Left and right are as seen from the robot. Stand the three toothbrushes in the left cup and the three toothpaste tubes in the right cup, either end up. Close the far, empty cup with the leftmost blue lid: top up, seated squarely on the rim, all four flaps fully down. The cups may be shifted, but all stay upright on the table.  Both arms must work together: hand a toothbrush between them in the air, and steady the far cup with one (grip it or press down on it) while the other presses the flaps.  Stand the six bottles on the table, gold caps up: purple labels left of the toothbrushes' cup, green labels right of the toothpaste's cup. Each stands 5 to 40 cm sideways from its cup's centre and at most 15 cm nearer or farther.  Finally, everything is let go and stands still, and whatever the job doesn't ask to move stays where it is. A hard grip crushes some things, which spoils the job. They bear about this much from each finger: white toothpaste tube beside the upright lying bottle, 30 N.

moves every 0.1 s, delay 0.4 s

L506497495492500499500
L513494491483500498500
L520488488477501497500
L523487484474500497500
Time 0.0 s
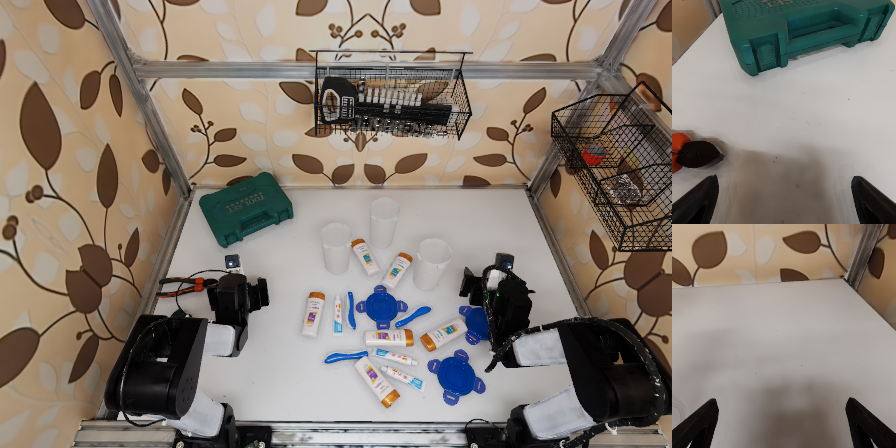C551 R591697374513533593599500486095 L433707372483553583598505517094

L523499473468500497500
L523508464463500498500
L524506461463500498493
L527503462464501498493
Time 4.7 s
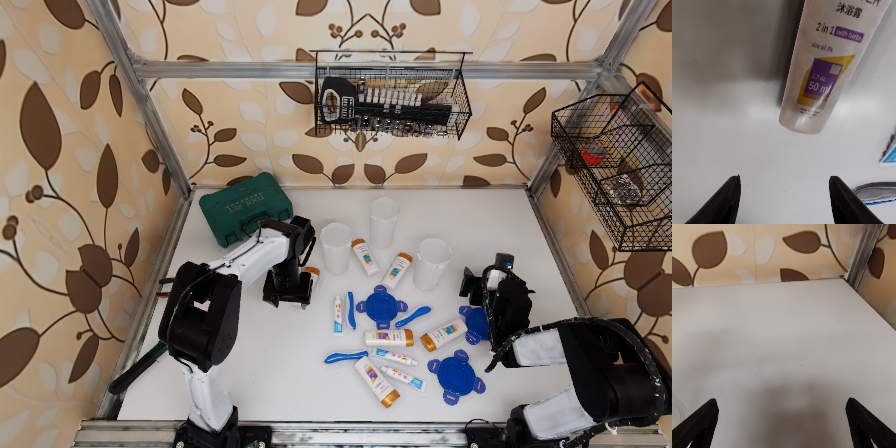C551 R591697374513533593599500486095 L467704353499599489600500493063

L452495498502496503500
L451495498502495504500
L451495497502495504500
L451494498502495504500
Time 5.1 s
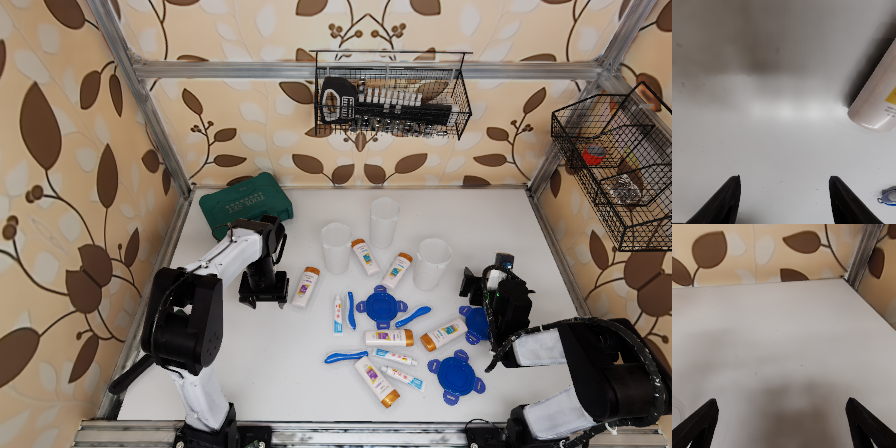C551 R591697374513533593599500486095 L452704352500599488600501501063

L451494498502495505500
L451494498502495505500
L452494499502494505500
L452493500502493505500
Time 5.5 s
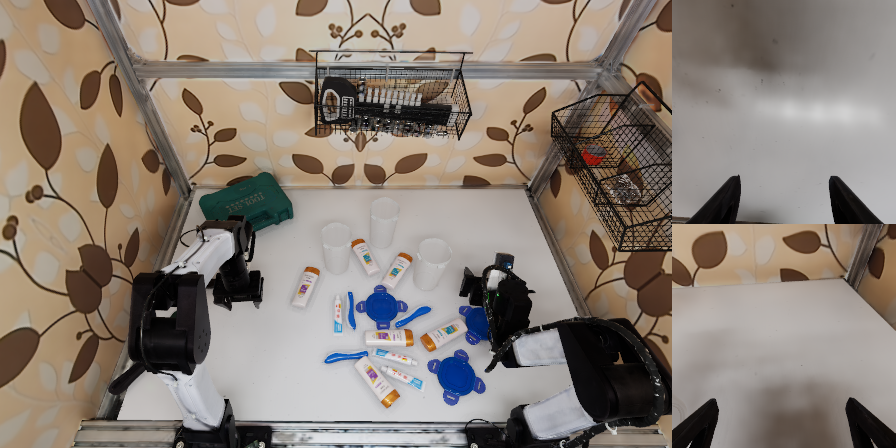C551 R591697374513533593599500486095 L437704352499599487600502509063

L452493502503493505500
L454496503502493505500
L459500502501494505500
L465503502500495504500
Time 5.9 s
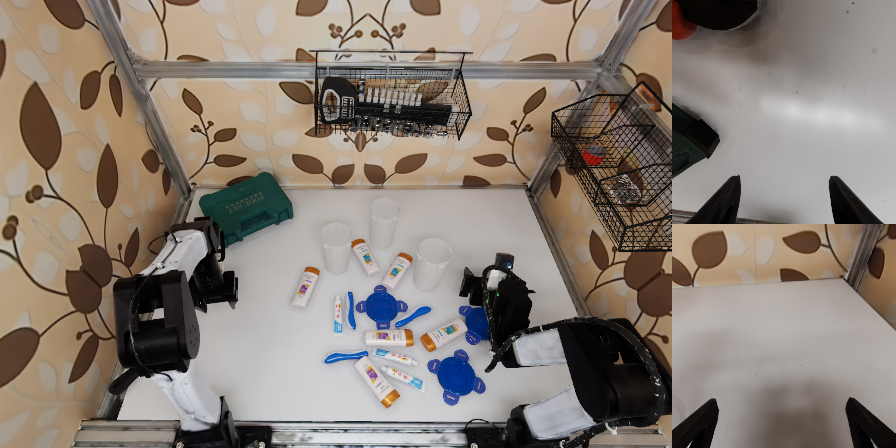C551 R591697374513533593599500486095 L422704351498599487598504518063

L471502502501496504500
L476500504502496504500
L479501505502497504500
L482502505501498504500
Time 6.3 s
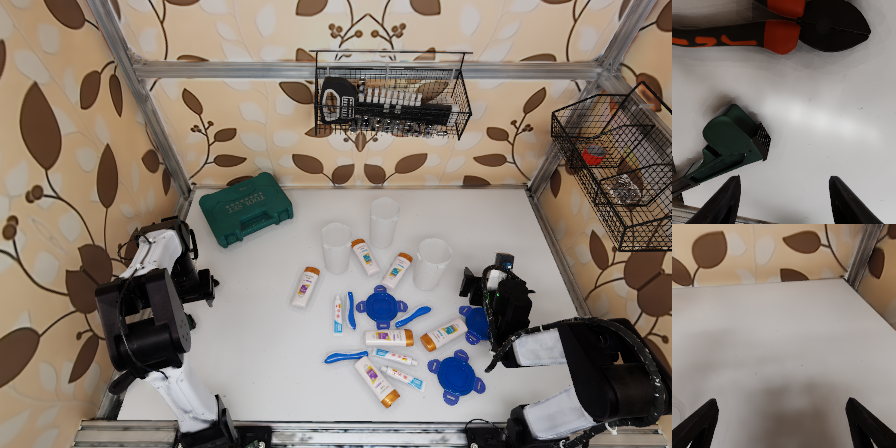C551 R591697374513533593599500486095 L409703351497599488596506527063

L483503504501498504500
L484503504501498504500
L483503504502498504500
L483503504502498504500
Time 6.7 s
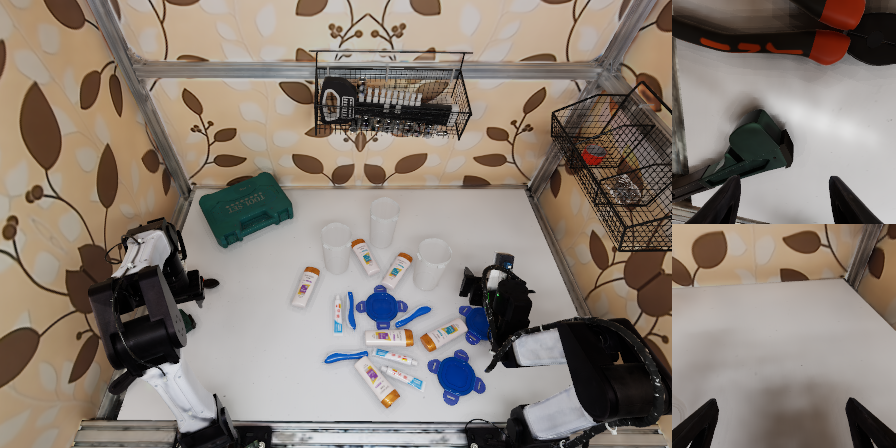C551 R591697374513533593599500486095 L404704351497599488595507531063

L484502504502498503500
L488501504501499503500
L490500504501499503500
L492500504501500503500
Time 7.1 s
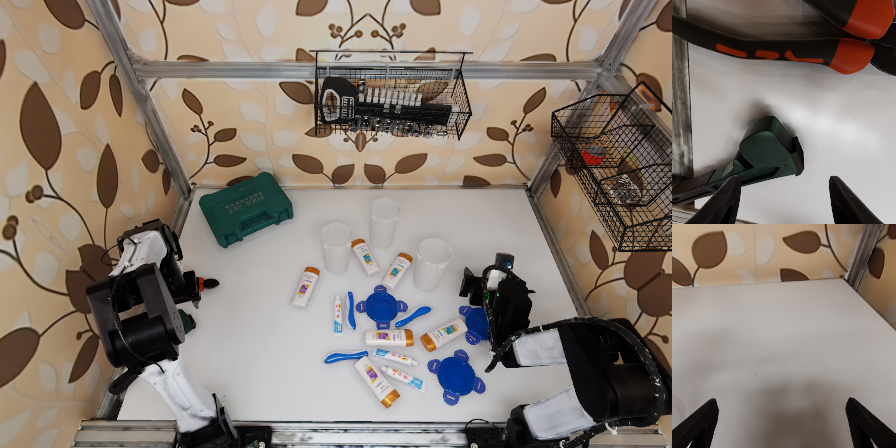C551 R591697374513533593599500486095 L401705351496599488594508533063

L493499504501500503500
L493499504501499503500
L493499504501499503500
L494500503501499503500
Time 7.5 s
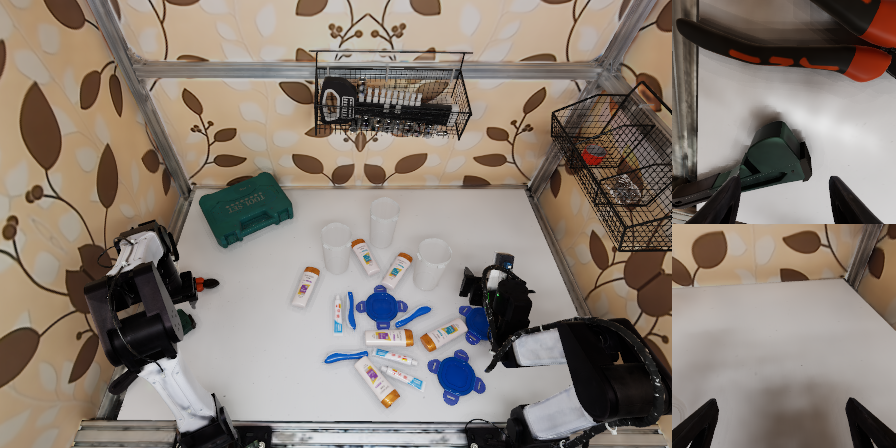C551 R591697374513533593599500486095 L399705351496599488594508534063

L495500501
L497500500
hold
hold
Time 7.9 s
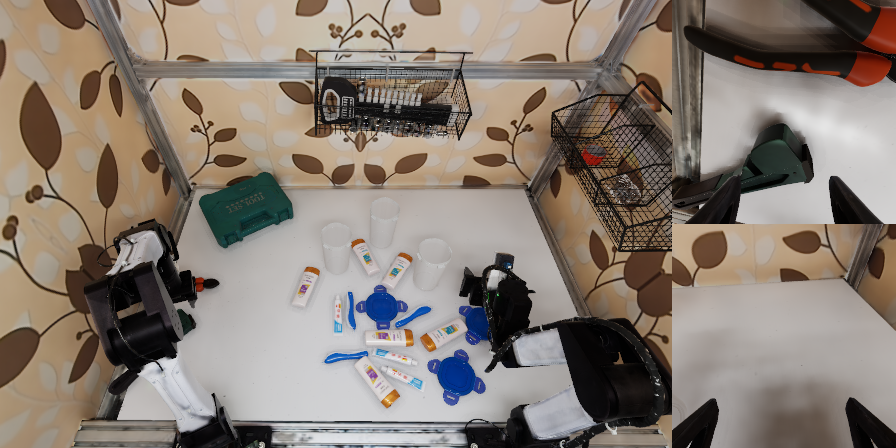C551 R591697374513533593599500486095 L398705352495599488594509534063

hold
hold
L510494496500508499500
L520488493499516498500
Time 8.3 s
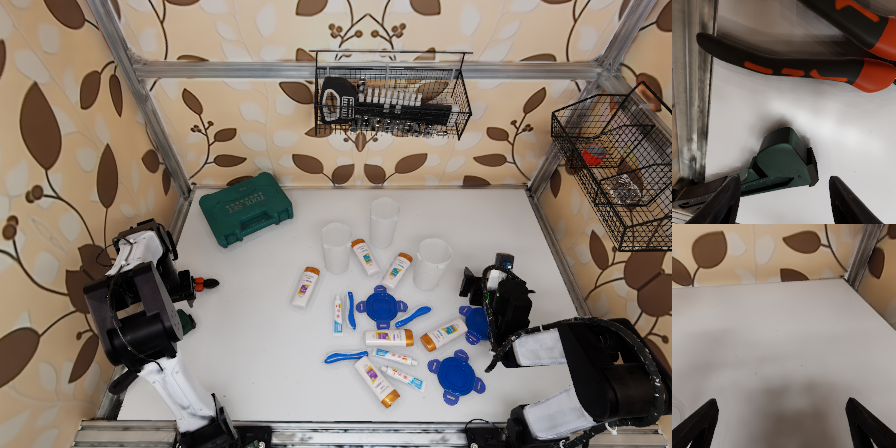C551 R591697374513533593599500486095 L397705352493599489594510534063

L532485489499524497500
L541480486500528497500
L546481484500529497500
L547485483500527497500
L536491485500520497500
L536494485499518497500
L539495485500518496500
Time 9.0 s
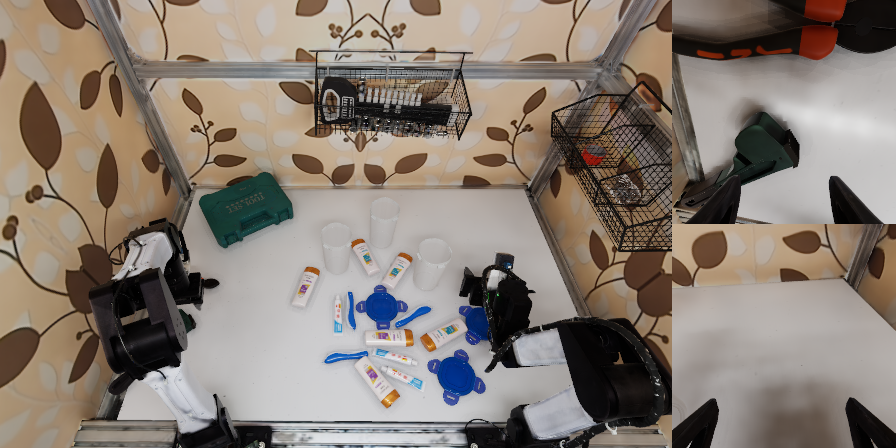C551 R591697374513533593599500486095 L405702350492599489598509515063

L536495486500516497500
L540495485500518497500
L541496485500518496500
L538498484500516496500
